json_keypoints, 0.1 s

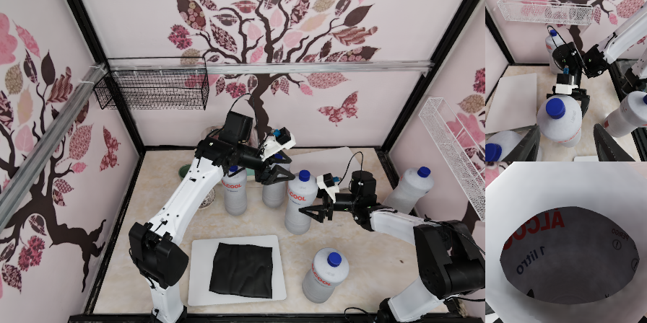R 333 -95 193, 17 97 -15, 97 -19 -12, 77. L 327 -28 364, 2 -91 -42, -100 -3 2, 54. Camera -128 87 918, 66 1 -75, -1 -100 -2
{"right": {"points": [311.8, -211.5, 211.7, 285.6, -85.5, 199.1, 379.7, -104.1, 187.9]}, "left": {"points": [324.6, 80.8, 414.7, 289.9, -29.1, 364.8, 364.0, -26.9, 363.5]}}

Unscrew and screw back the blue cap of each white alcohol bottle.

{"right": {"points": [316.5, -209.8, 228.6, 301.9, -87.8, 217.8, 357.8, -94.3, 216.0]}, "left": {"points": [324.6, 80.8, 414.6, 289.7, -29.0, 364.7, 364.1, -26.8, 363.3]}}
